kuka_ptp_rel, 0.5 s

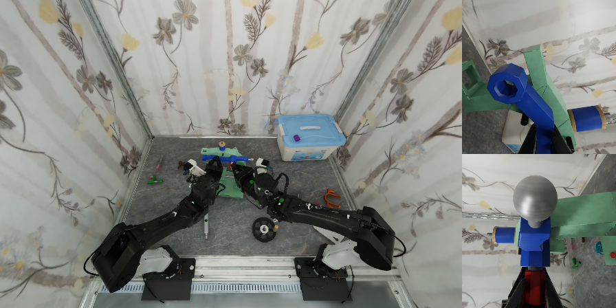R joints 57 84 53 24 20 86, 304 45 281, 81 58 -11, -2 -15 -99, 18. L joints -41 72 37 34 -33 -78, 350 119 275, 99 -14 -1, -2 -23 97, 14. Camera -126 60 897, 63 0 -78, 0 -100 0

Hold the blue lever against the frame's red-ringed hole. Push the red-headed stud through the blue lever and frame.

R: PTP_REL {A1 0.37, A2 -0.17, A3 0.19, A4 -0.67, A5 -0.55, A6 0.21}
R: GRIP(4.1)
L: PTP_REL {A1 -0.04, A2 0.11, A3 0.00, A4 0.17, A5 -0.05, A6 -0.17}
L: GRIP(0.0)
